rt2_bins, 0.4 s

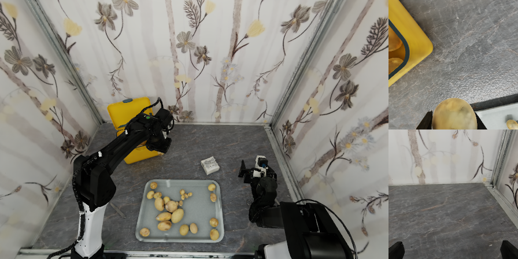R 366 -327 131, 98 -10 -15, -10 -100 1, 95. L 427 107 149, 23 -2 -97, -27 -96 -4, 37. Camera -44 -50 803, 68 0 -73, 1 -100 1

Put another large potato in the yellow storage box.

0 128 128 128 128 128 128 0 161 159 133 125 118 131 168
